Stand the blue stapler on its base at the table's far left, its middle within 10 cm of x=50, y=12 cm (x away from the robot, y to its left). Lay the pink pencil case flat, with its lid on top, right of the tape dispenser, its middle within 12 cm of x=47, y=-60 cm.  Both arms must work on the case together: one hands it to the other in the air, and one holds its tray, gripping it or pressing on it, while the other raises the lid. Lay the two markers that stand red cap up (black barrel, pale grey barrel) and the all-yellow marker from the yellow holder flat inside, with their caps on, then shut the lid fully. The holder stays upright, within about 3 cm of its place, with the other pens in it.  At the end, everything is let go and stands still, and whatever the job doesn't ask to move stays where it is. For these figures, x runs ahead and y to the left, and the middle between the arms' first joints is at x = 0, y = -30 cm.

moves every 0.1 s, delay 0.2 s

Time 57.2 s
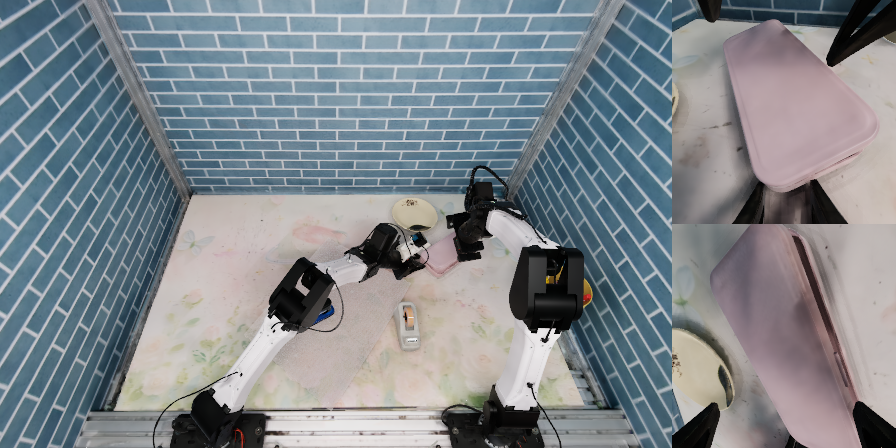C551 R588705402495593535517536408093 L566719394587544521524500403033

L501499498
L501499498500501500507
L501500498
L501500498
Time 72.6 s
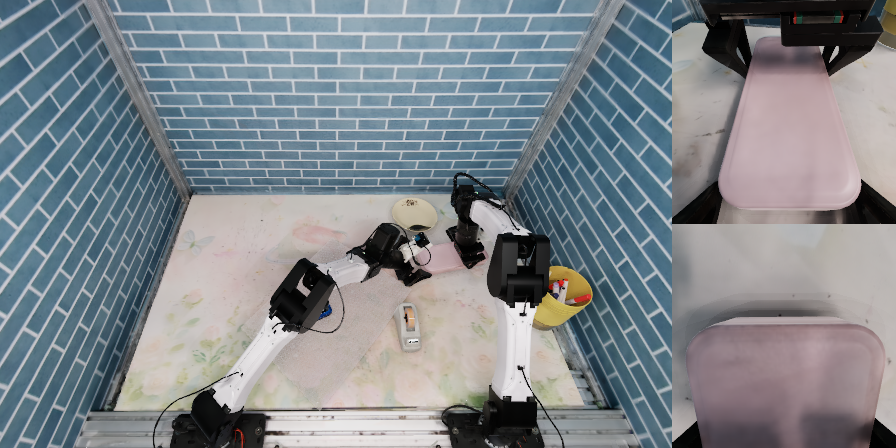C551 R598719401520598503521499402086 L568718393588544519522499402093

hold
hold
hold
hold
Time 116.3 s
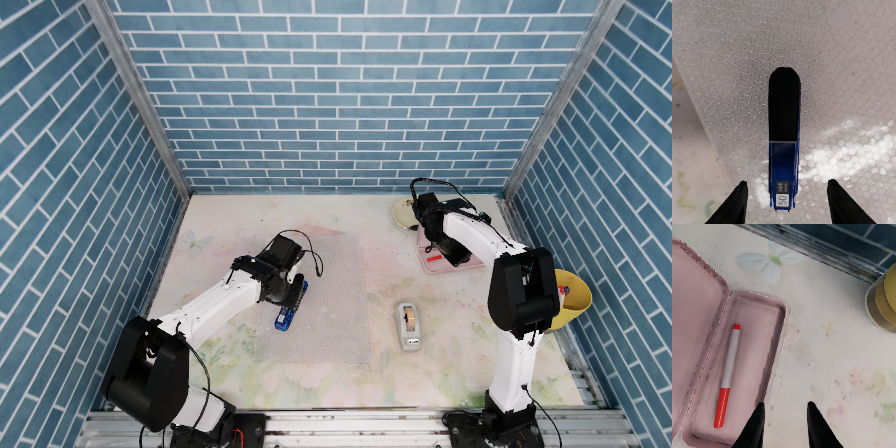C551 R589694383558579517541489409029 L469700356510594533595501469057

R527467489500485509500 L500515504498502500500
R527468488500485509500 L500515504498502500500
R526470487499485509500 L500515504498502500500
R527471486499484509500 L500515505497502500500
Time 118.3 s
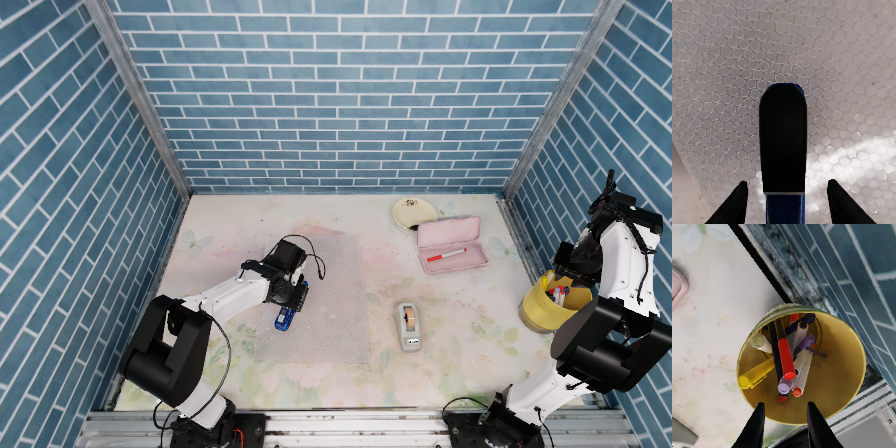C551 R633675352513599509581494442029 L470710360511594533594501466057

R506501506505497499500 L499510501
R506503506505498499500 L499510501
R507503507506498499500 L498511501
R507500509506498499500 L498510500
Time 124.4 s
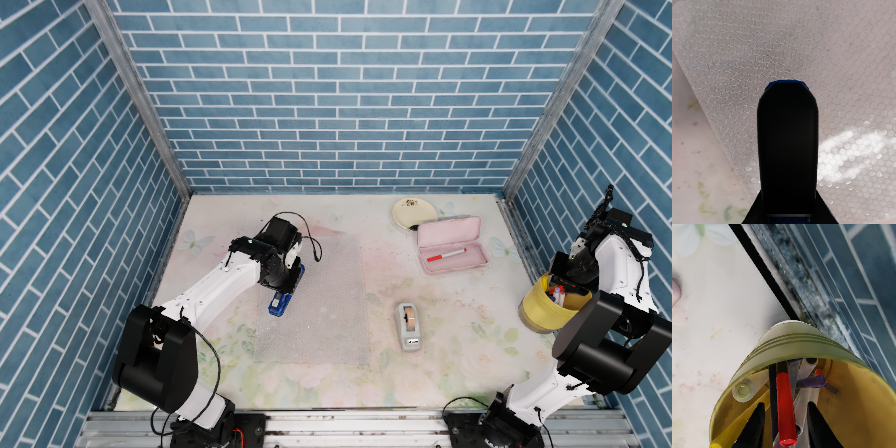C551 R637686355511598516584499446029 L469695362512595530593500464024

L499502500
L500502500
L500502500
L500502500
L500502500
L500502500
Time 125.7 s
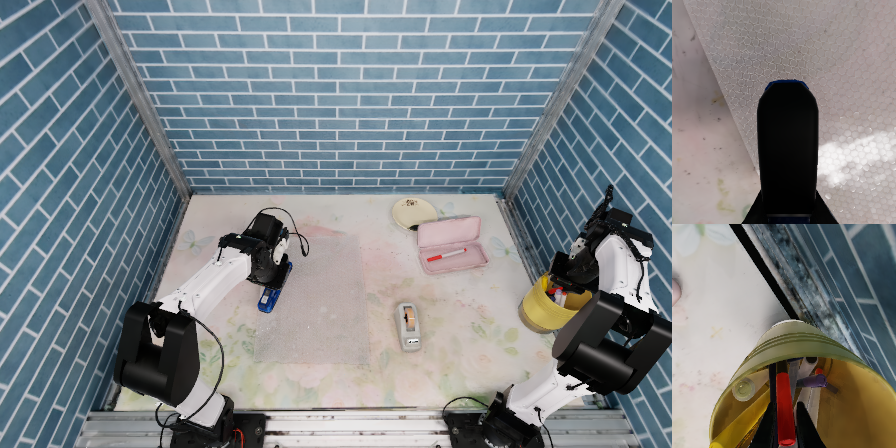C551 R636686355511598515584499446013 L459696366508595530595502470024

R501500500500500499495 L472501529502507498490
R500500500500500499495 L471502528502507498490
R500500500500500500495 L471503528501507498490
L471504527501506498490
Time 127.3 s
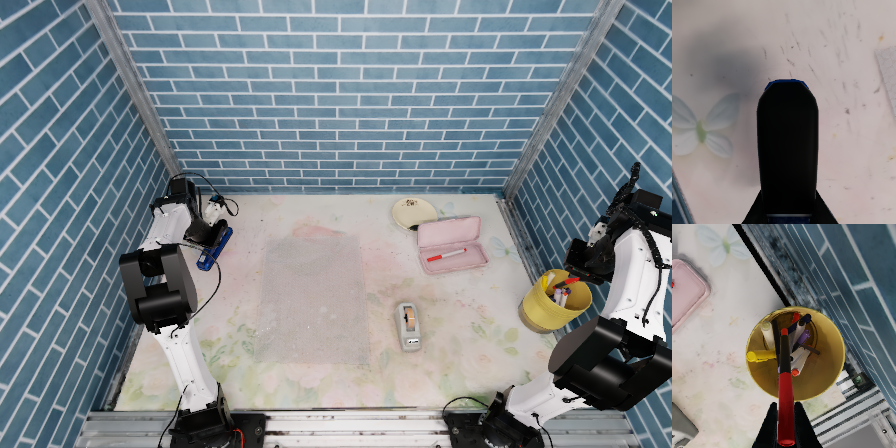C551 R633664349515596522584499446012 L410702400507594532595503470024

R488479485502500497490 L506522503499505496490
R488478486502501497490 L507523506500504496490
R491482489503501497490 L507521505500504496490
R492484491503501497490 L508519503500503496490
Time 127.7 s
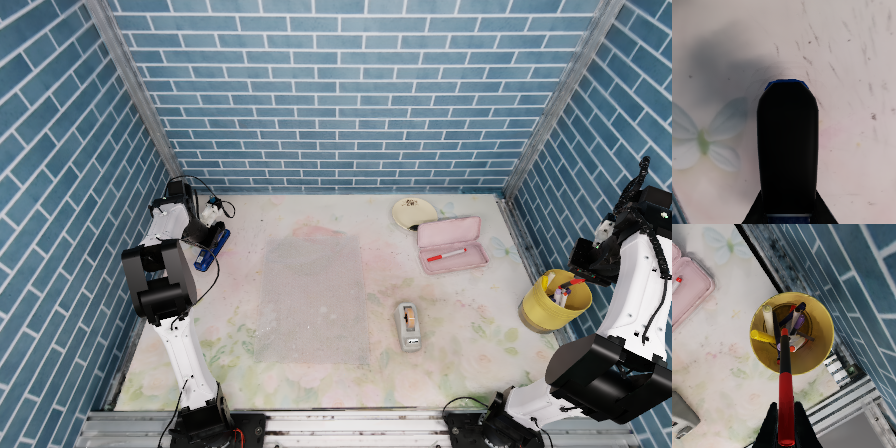C551 R630657345518596523584497446012 L407707403507595530595502469024

R492488492502501498490 L508516501500503496490
R492488492502501498490 L509514500500503496490
R493488493503501498490 L508513500500503496490
R494487493503502497490 L509513499499503496490
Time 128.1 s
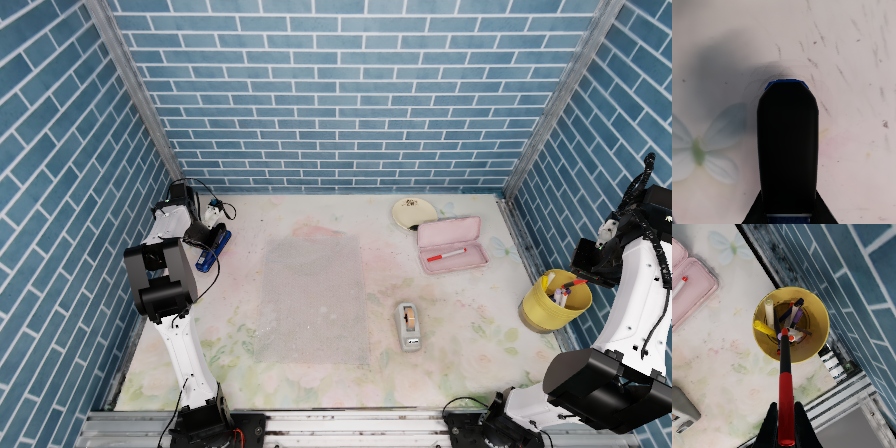C551 R628653342520595525585496447012 L407710404507595531595503469024

R494488494503502497490 L509514498499503496490
R494488494503501497490 L509515498499503496490
R495490495503501498490 L509515498499503496490
R496492496503501498490 L508513498499503496490
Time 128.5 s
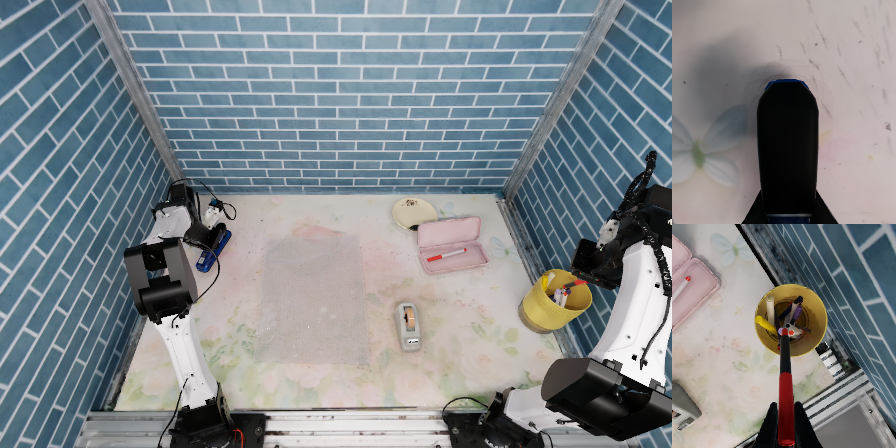C551 R626651340522594527585495447012 L407711404507595531595503469024

R498493498 L508512499499503496490
R498495499 L509512498499503496490
R499496500 L509512498499503496490
R499496500 L508511498499503497490
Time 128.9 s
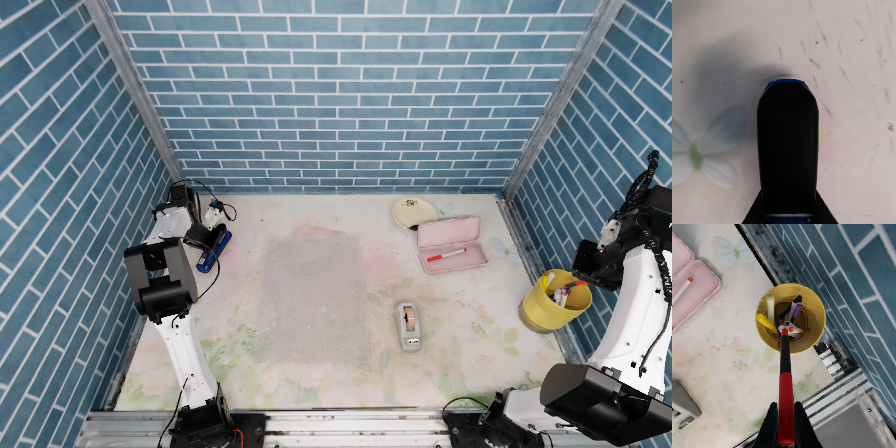C551 R626649339523593528584495447012 L407712404508595532595503469024

R499496500 L505506499499503498490
R499497500 L503501500
R500498500
hold
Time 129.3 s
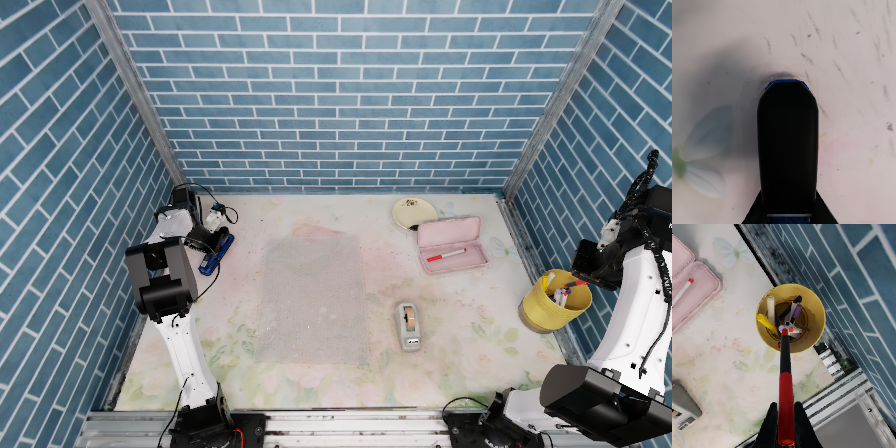C551 R625649339524593529584495446012 L408714403510595530594500467024

hold
hold
R493499511501504499506 L500500500500500499540
R485497522503507497500 L500500500500499499540
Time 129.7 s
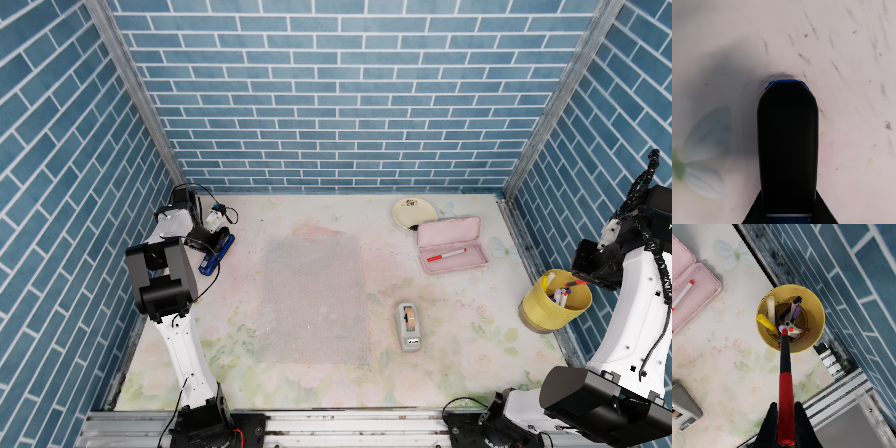C551 R625648339524593529584495446012 L409715403511595530594500466024

R479496530504510496500 L500501500499499500540
R482498533505514496500 L498501498499499501532
R486503534505518495500 L496488493498499501524
R487507534505519495500 L494475489498499501509
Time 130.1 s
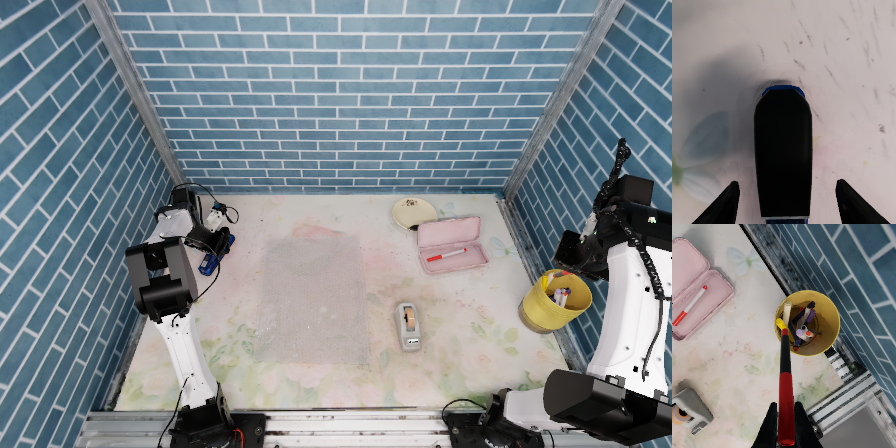C551 R618647345527591531583494445012 L410714404513594531594499465077

R487511533506519494500 L494462485
R489514533506518494500 L493452482
R490518532506518494500 L496445480501500501500
R490524531505517494500 L500441479503502500500
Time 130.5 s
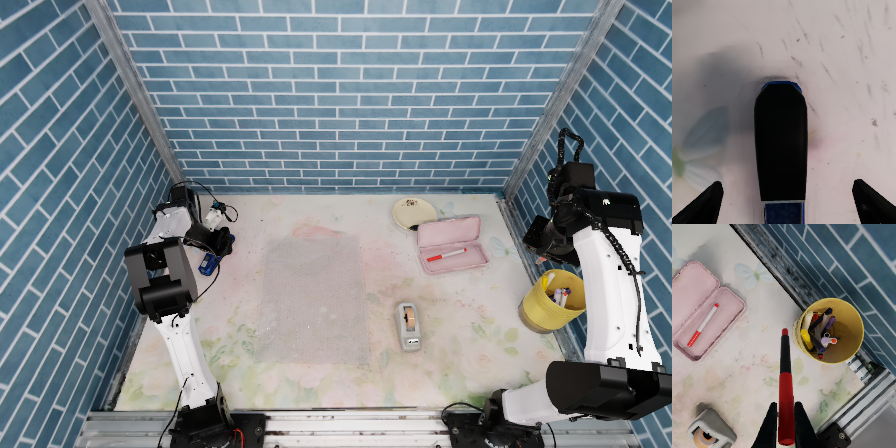C551 R610649355534589531576493435012 L409711402513595529594498465093

R489529530504516494500 L516452480505506497500
R489530529504515493500 L530465482506510495500
R490529528505515493500 L541479482506512493500
R490530528505515493500 L546488484506514492500
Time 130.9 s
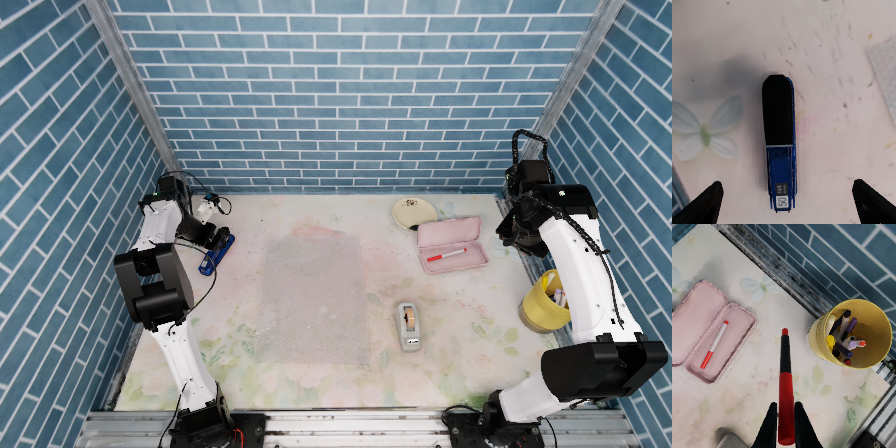C551 R604654364541586531567494426012 L410698399515594532593498463093

R490531527505514493500 L549490489508515491500
R489532526504514493500 L548487493511515491500
R489533525504513493500 L546484494512515491500
R489533525504513493500 L545482494513515491500
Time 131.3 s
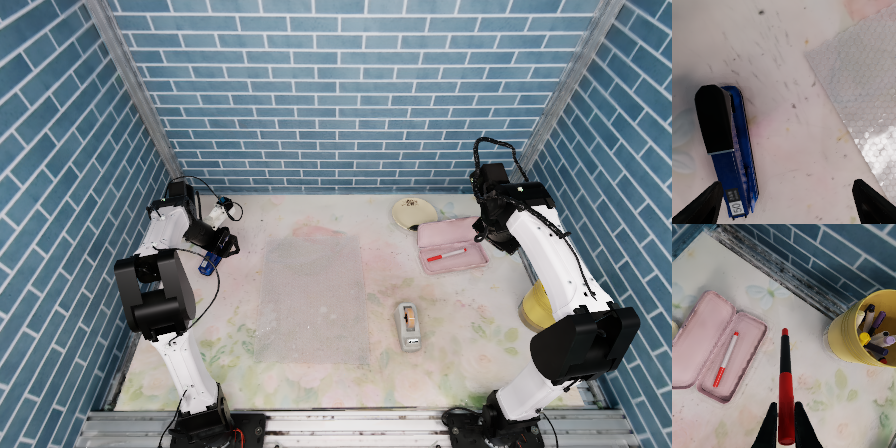C551 R599661372547583530559495420012 L421697394526591532588492453093

R490532525504513493500 L546482495513515491500
R489531525504512493500 L546484494513515491500
R489528526505512493500 L547484494512515491500
R488525526505512493500 L547484493512515490500
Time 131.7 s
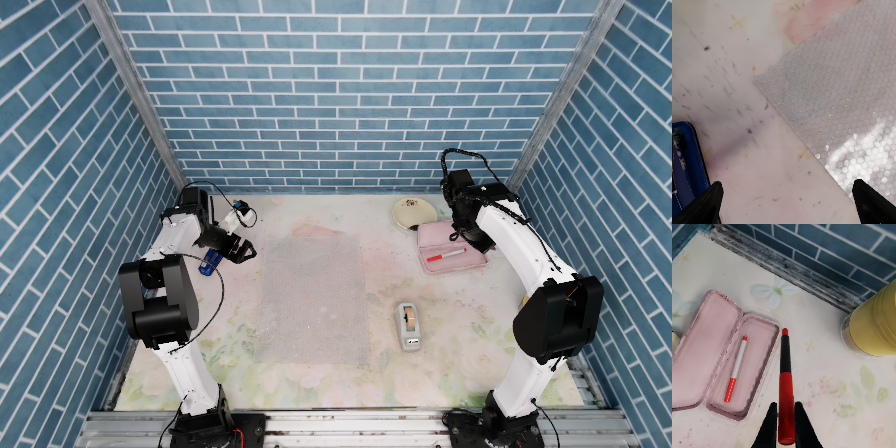C551 R593673380554580526550495413012 L437697391540585534578487439093

R488525525505512493500 L547484493512515490500
R489527523504512492500 L546484492513514490500
R490530519503511492500 L546484492513514490500
R491532516502511491500 L546483492513514490500
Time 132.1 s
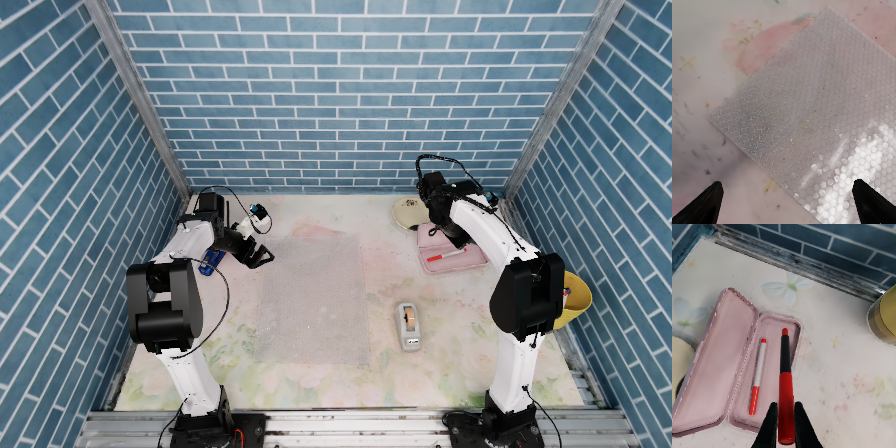C551 R586681390559577525540499409012 L451696389553578533567485427093

R496534510500509492500 L546482493513515490500
R500536506499507492500 L546482493513515489500
R503536499498504493500 L546483492513515489500
R503536498498503494500 L545483491513514489500
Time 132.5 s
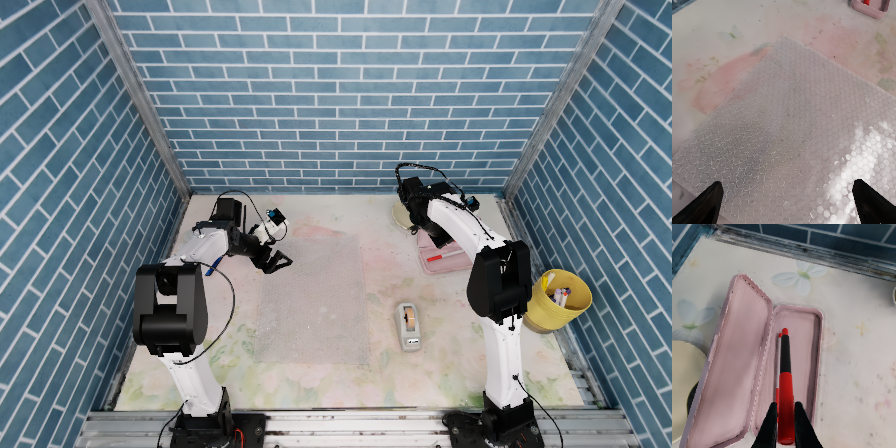C551 R581691397563574523532502405012 L465695387565569531555486418093

R498538494498501494500 L545483491513514489500
R494540493497500494500 L545483492512514489500
R493540492496500494500 L542483493512513489500
R494537493496500495500 L537486493510512490500
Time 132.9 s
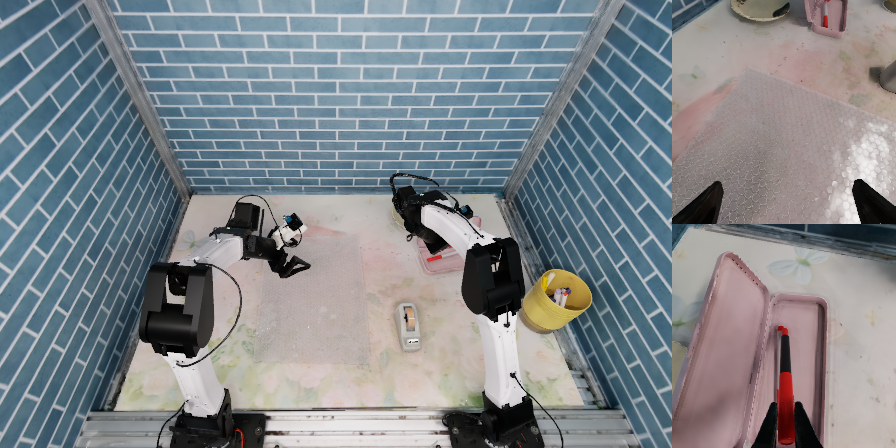C551 R580699397564573522529503404012 L479694384576560526540489409093

R496537492496501497500 L530491493507510492500
R499534491495501498500 L519495495504506494500
R500534491494501498500 L516499495502505495500
R501534491493501499500 L514501495501504496500
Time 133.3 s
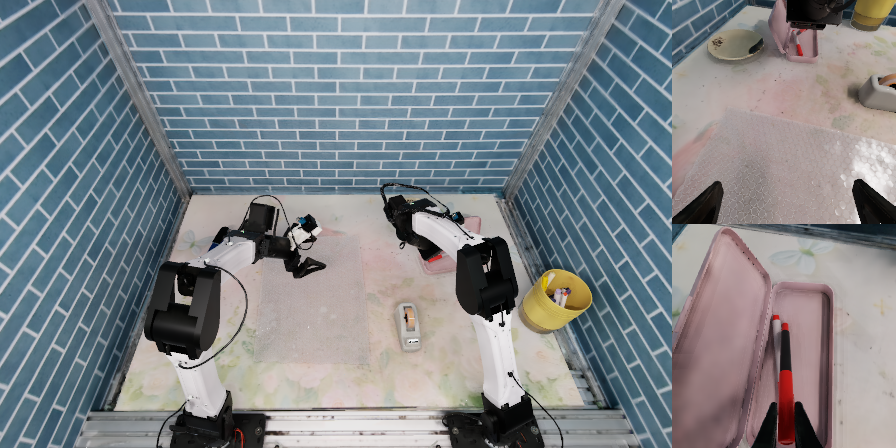C551 R577703397567570525530505405012 L490690383583551522528496404093

R501535490492500499500 L515502494501504496500
R501534489492500498500 L514503493500504496500
R501534488491500498500 L512503494500504497500
R501534488491500498500 L511503494500503497500
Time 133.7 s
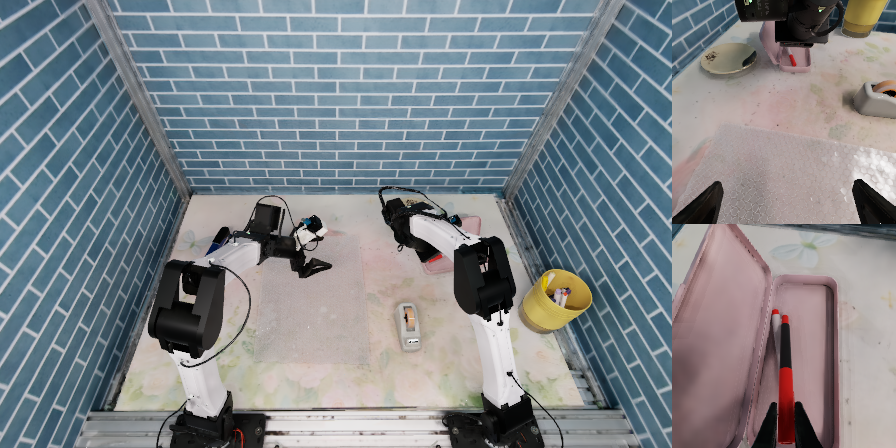C551 R576706398567570525529507405012 L494689383585548520524498403093

R502534487491500499500 L511503494500503497500
R502533487491500499500 L510502495500503497500
R502531487491500499500 L507503495500503498500
R503529487491501499500 L504503496
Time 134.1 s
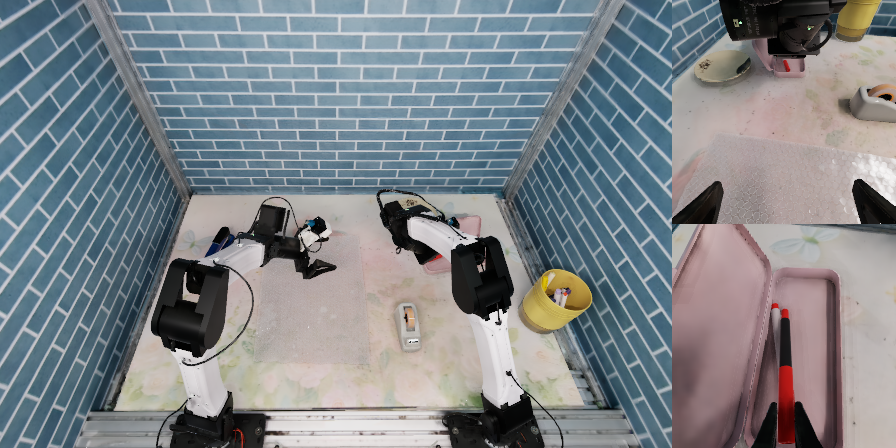C551 R576708398567569526530507405012 L497689382587545518521499402093

R503528487491501499500 L503502496
R503527487491500499500 L502502496
R503526487490500499500 L502502496
R503526487490500499500 L502502497
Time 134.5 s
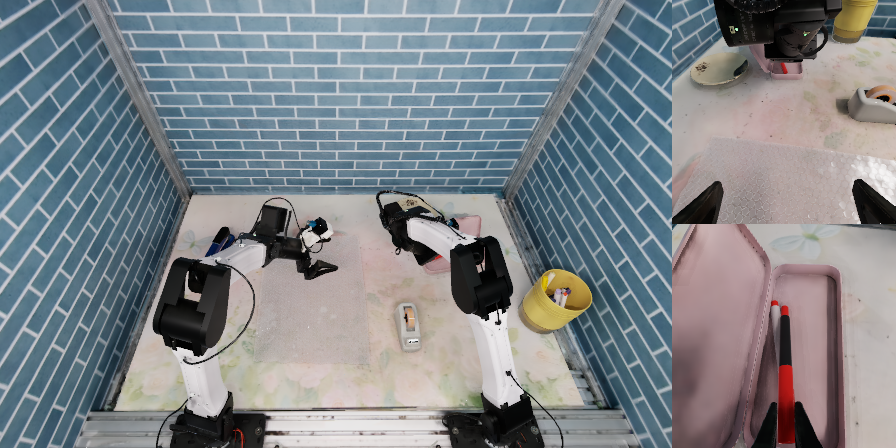C551 R576709398567569526529507405012 L499690382588544517520499402093

R503524487491500499500 L502502497
R503517489492500499500 L501502497
R502508492495500500500 L500503498
R501500497 L500502499
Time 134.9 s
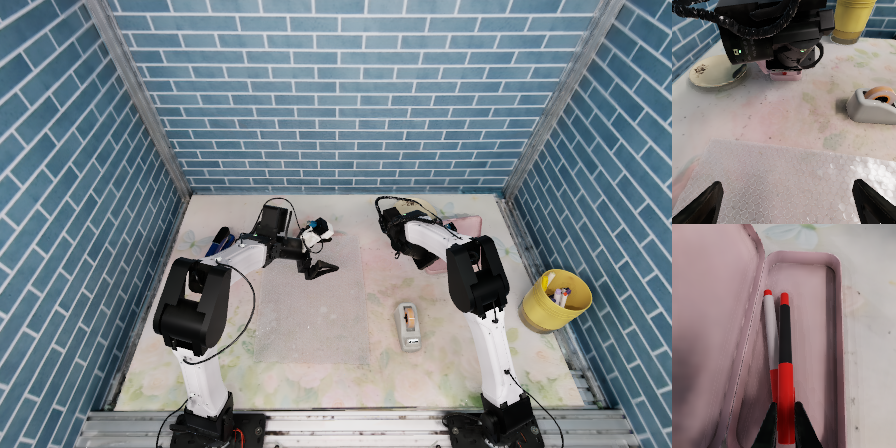C551 R576715396568569522529502404012 L499690381588544516519499402093

R501498498
R500498498
R500498498
R500498499
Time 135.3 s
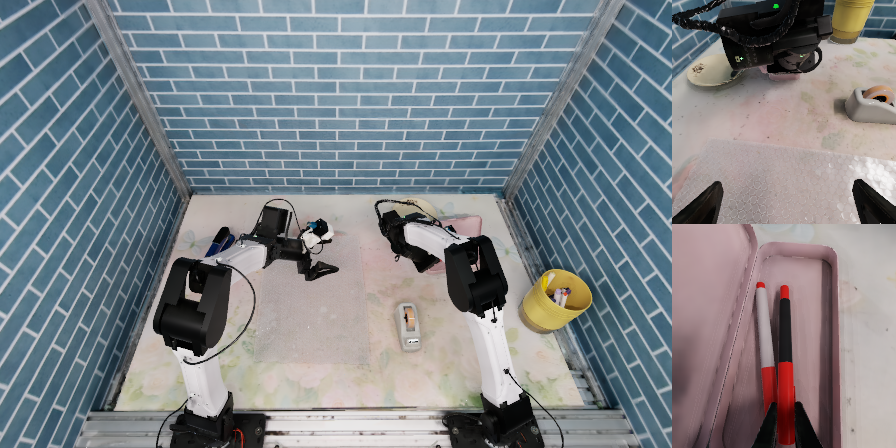C551 R576716395569570521529500404012 L499690381589544516518499402093

R500498499
hold
hold
hold
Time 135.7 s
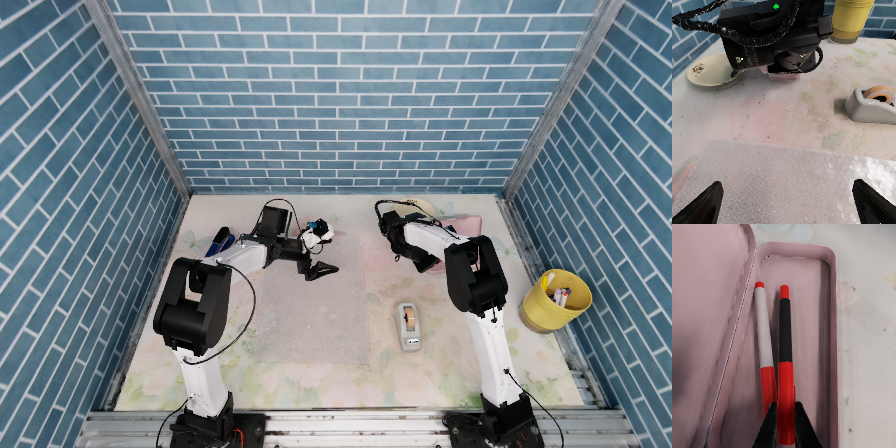C551 R576716395569570520529499404012 L499690381589544516518499402093

R499498501
R499498502
R499498502
R499498502
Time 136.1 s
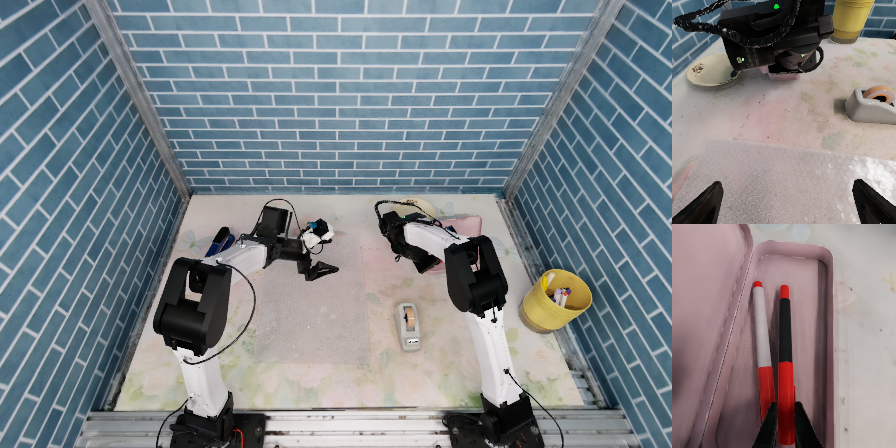C551 R577716394569570520529498404012 L499690381589544516518499402093

R499498502501500501518
R499498502501500501518
R499498503502500501512
R499499505
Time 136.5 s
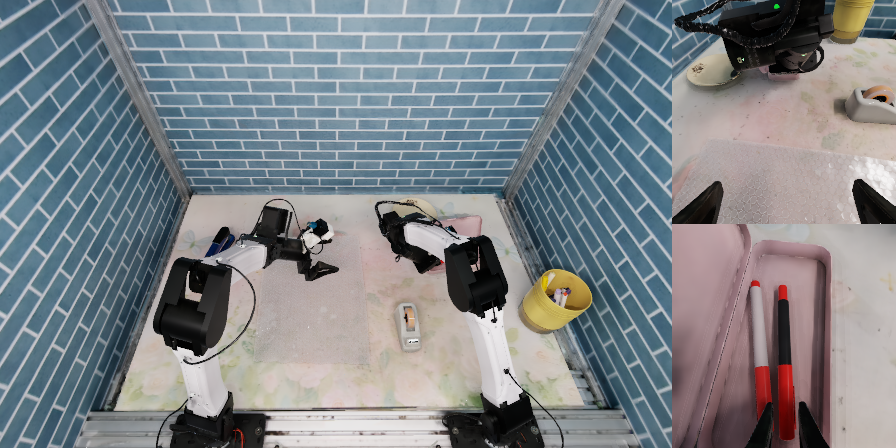C551 R577716394569570519529497404023 L499690381589544516518499402093

R499499505
R499499505
R499499504
R500499503
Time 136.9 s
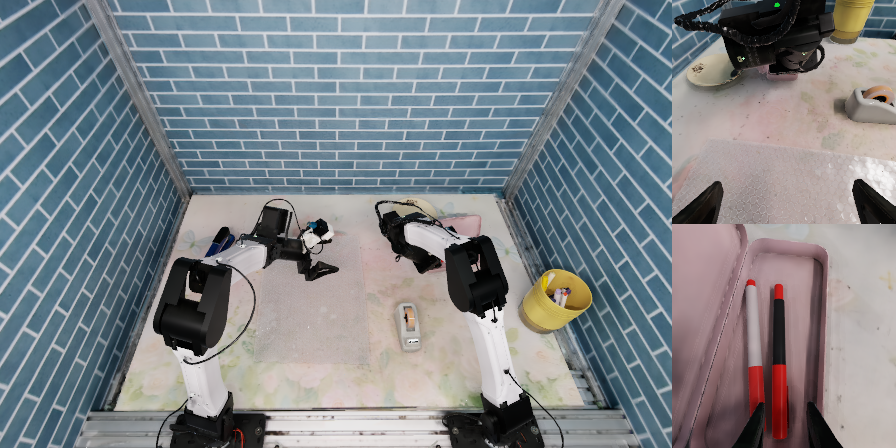C551 R576716394568571519529497404029 L499690381589544516518499402093

R498485500
R496470496
R496457493500501500500
R497444490501502500500
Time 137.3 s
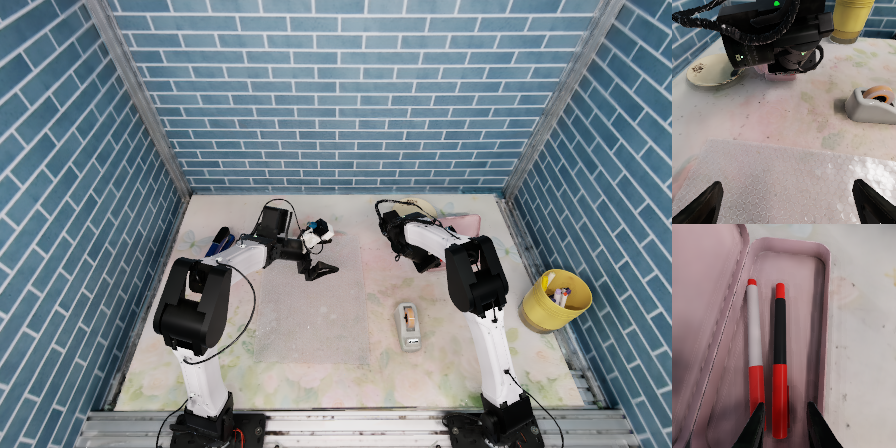C551 R576716394567572520529499404029 L499690381589544516518499402093

R508441485503506504500
R519444479503510508500
R530453475503514512500
R538462472502516514500
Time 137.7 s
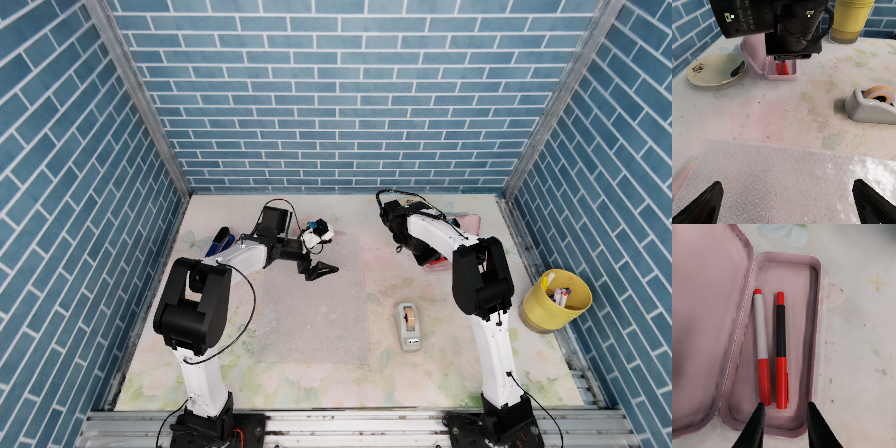C551 R573705393562576520527503404029 L499690381589544516518499402093

R541470470500518515500
R537473470500517516500
R533473471501516517500
R532473469501516518500
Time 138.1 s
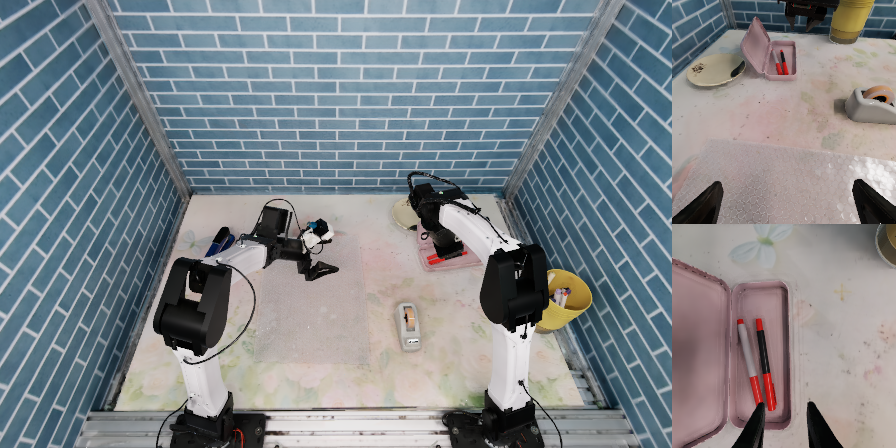C551 R584693388549586515511511401029 L499690381589544516518499402093

R533474469501516517500
R533475469501515517500
R533479468500514516500
R533480468499513516500
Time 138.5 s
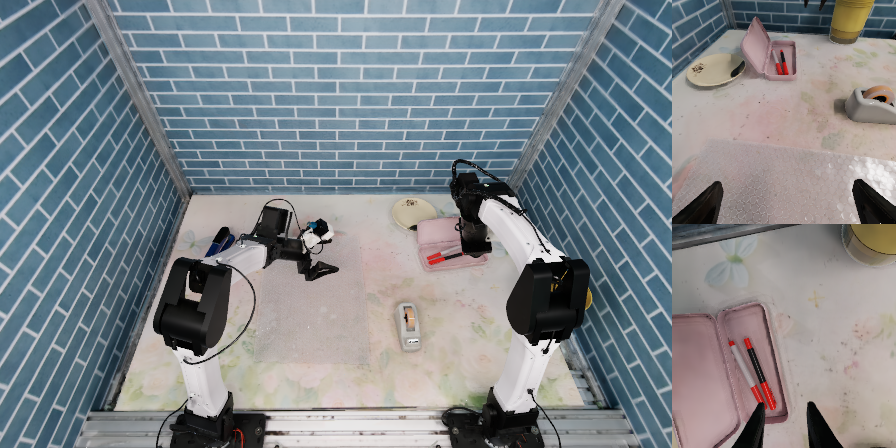C551 R594685381532594513491516402029 L499690381589544516518499402093

R533482467499511514500
R532483467498510514500
R532484467498508512500
R532485467498507512500
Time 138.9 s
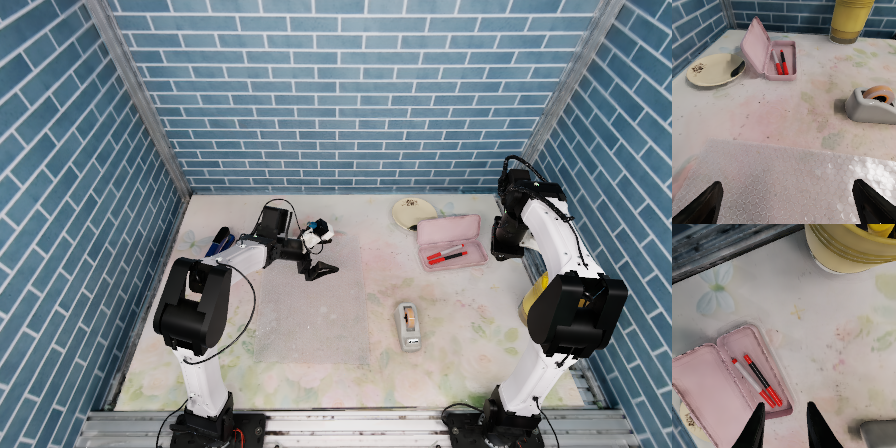C551 R606680374516598512472517405029 L499690381589544516518499402093

R532485468499506511500
R530484469500505509500
R520485477500502506500
R516484480500501504500
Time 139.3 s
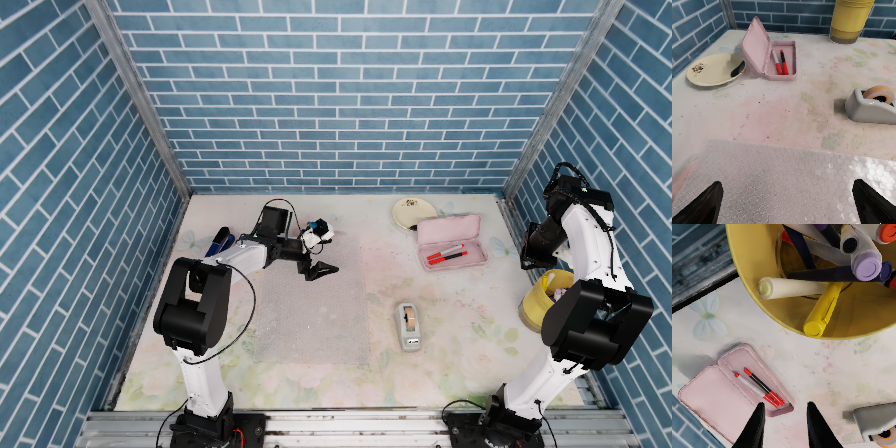C551 R618678366503599512459512409029 L499690381589544516518499402093

R515485482500501504500
R516487482499502504500
R517489481498502503500
R510492485497501501500
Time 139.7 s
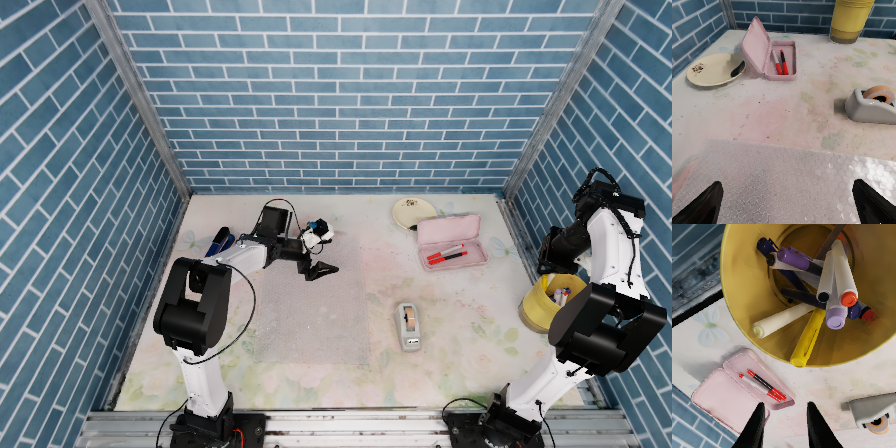C551 R625675362496599514455511411029 L499690381589544516518499402093

R505499488495500502500
R503504490494500502500
R505507490493500502500
R507509490492501502500
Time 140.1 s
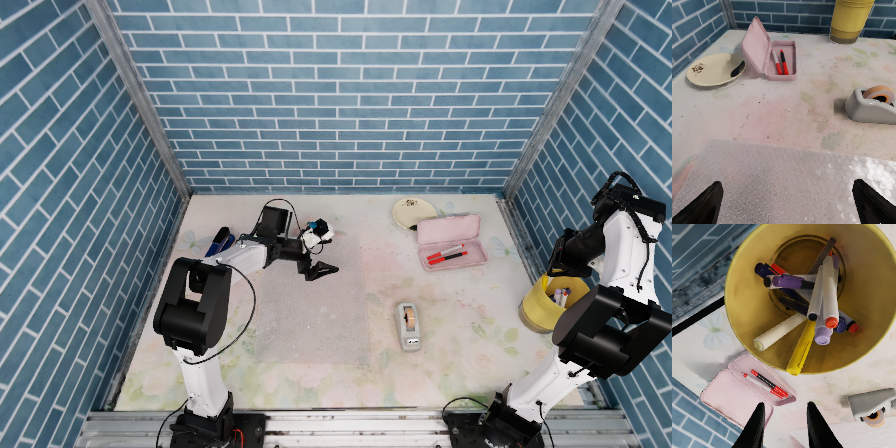C551 R628673359493599516453511412029 L499690381589544516518499402093

R507509490492501502500
R506508490492501502500
R505505491493500501500
R504502491494500500500
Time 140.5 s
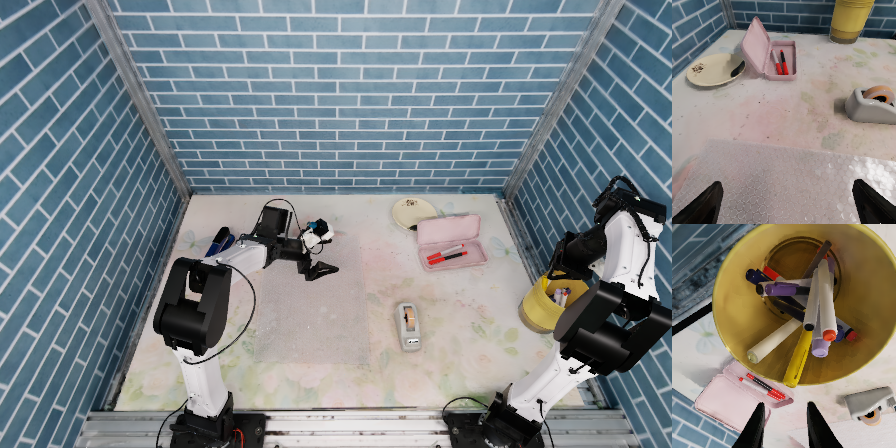C551 R629676359490599513452506412029 L499690381589544516518499402093

R503500492495500499500
R503500492495500499500
R503500492495500499500
R503500492495500499500
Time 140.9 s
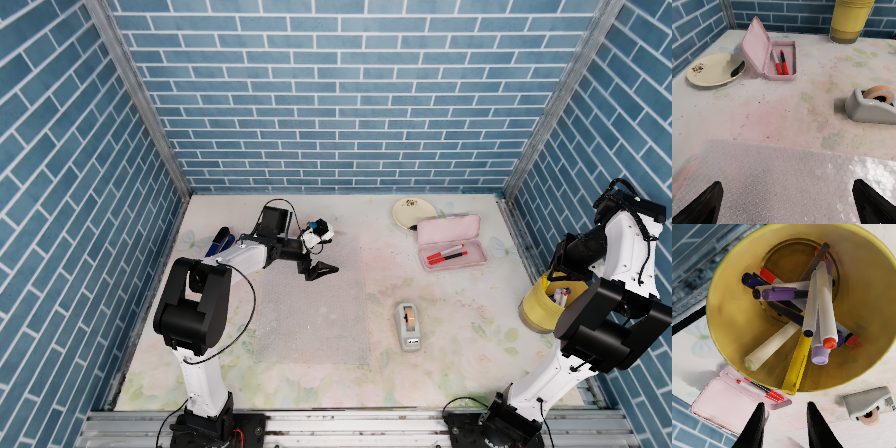C551 R629677358489599511452505412029 L499690381589544516518499402093

R503500493496501499500
R503501494496501499500
R503501495
R502500498
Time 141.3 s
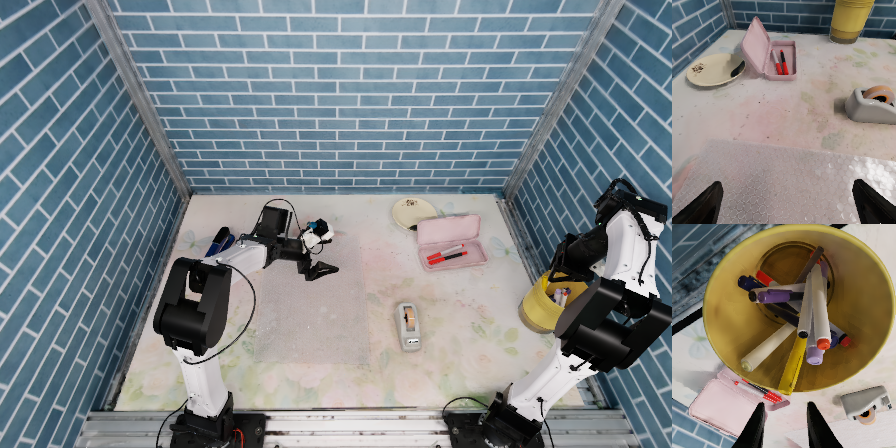C551 R629677357489599509452503412029 L499690381589544516518499402093

hold
hold
hold
hold
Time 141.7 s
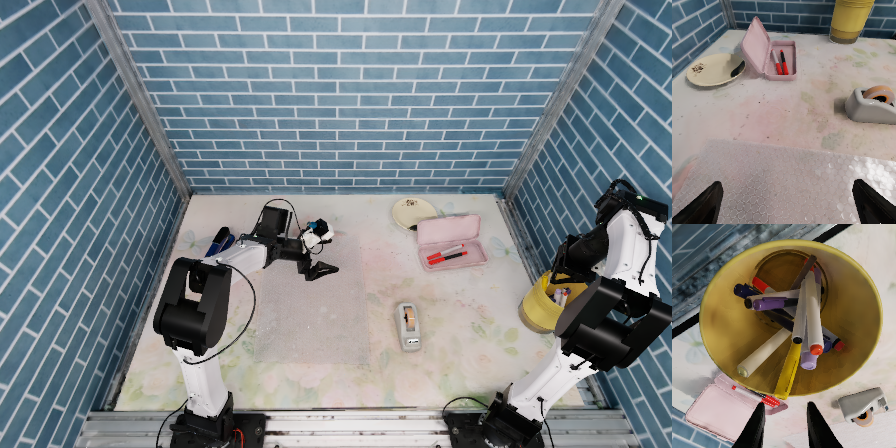C551 R630677356489599507452501412029 L499690381589544516518499402093

R500502500500503500500
R500505499500505501500
R499509500500505501500
R499513500500504501500
R498513501
R499511502
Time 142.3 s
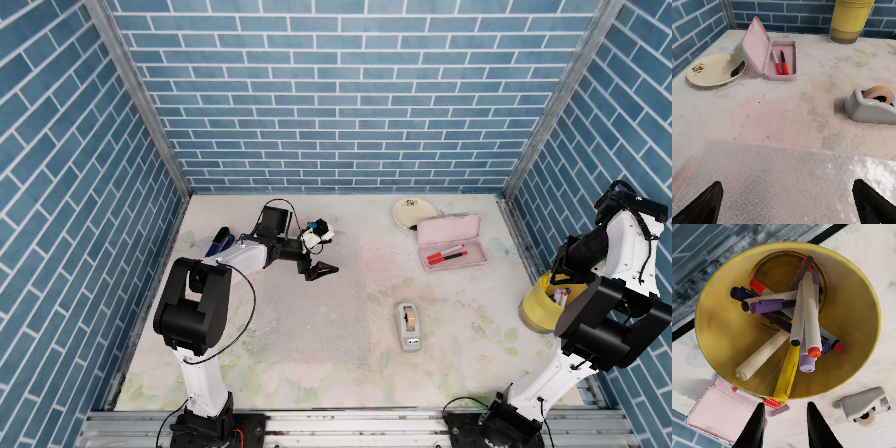C551 R630678356489599506450500413029 L499690381589544516518499402093

R499509503
R498508503
R498508503503501499500
R498507503503501499500
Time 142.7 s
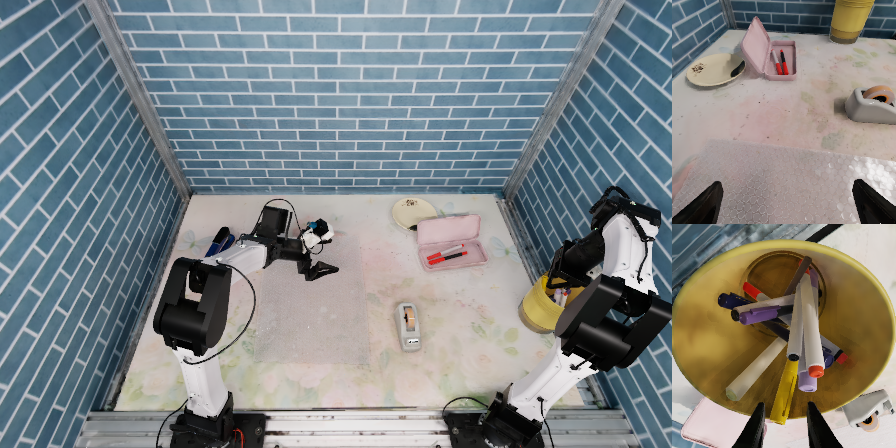C551 R630682356488599505449498414029 L499690381589544516518499402093

R498503503503501499500
R498499503503501499500
R498497502503501499500
R498498501
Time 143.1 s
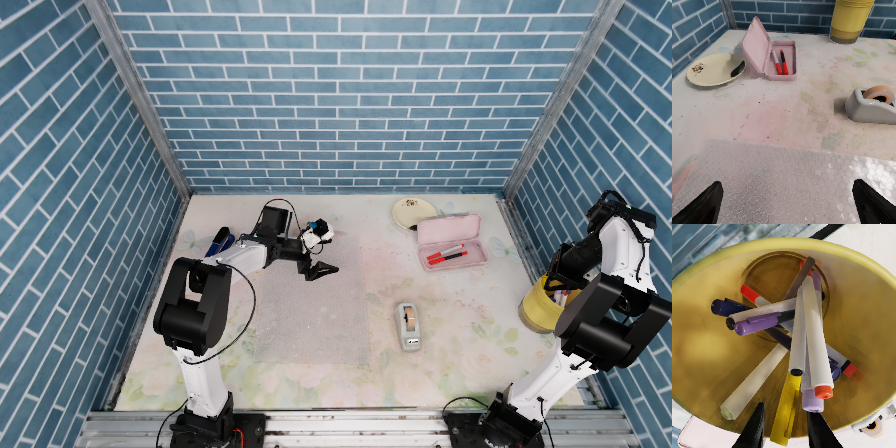C551 R630684356488599505448498414029 L499690381589544516518499402093

R497497501
R497497501
R497497500
R498497500
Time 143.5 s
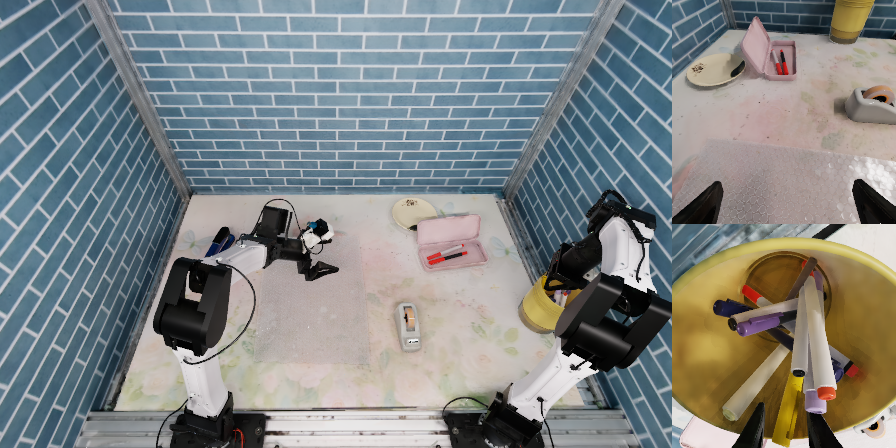C551 R630685356489599505448498415029 L499690381589544516518499402093

R499498501
hold
hold
hold
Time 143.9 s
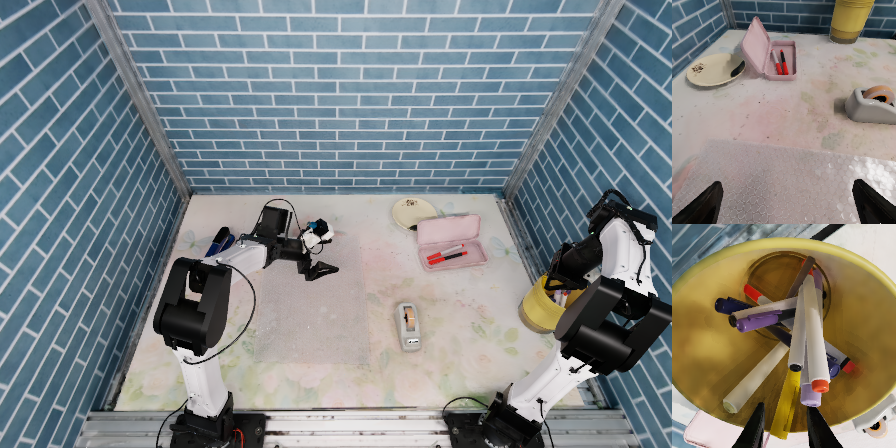C551 R630684356490599507447501415029 L499690381589544516518499402093

hold
R500501500500499500494
R500501500500499500494
R500501500500499500489
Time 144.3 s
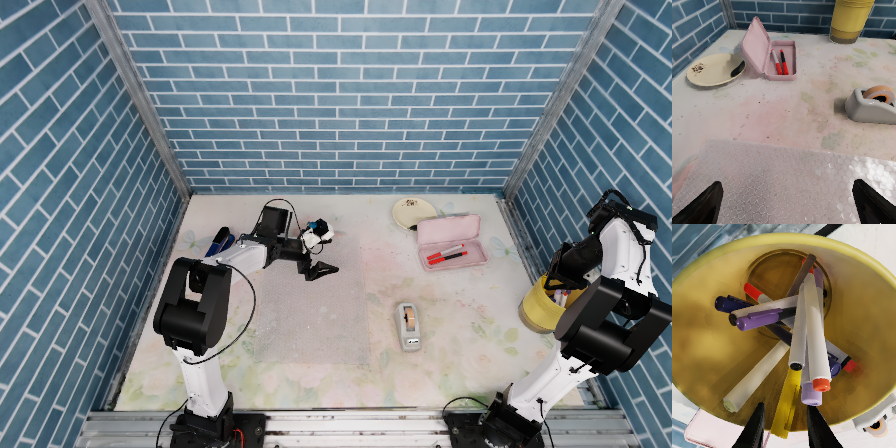C551 R630684356489599507447501415028 L499690381589544516518499402093

R500501500500500500489
R500501500500500500489
R500501500500500500492
R500501499500500500492
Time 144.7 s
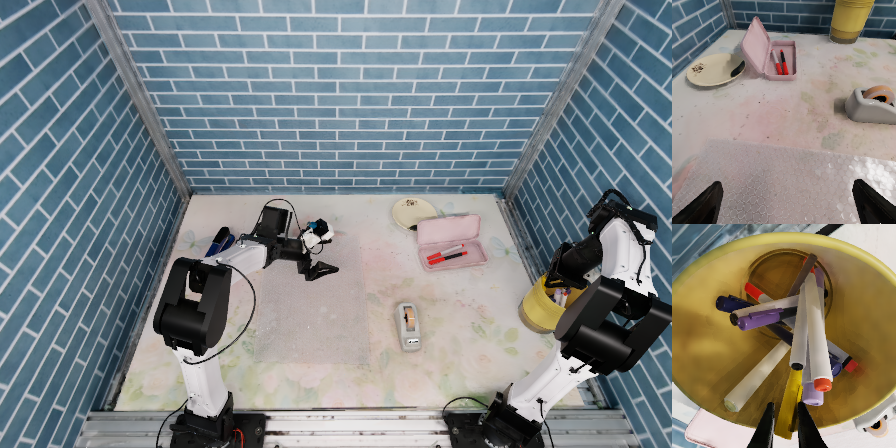C551 R630684356489599508447501415016 L499690381589544516518499402093

R500501500500500500495
R500501500500500500495
R500501500499500500504
hold
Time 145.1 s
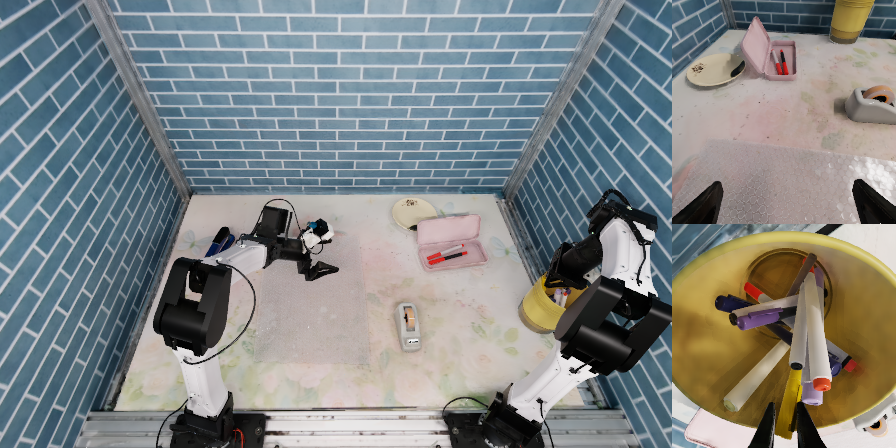C551 R630684356489599508447501415015 L499690381589544516518499402093

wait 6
R499494501
R497486502501500499500
R494476503502500498500
R492469503503500498500
R487461501505500496500
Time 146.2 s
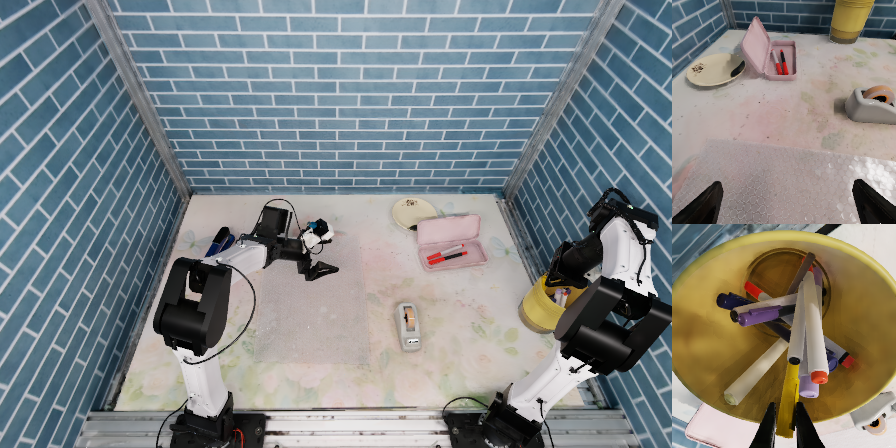C551 R629682356490599508447501415013 L499690381589544516518499402093

R484456500507500495500
R480453497510500493500
R477450494513501491500
R475453489515501489504
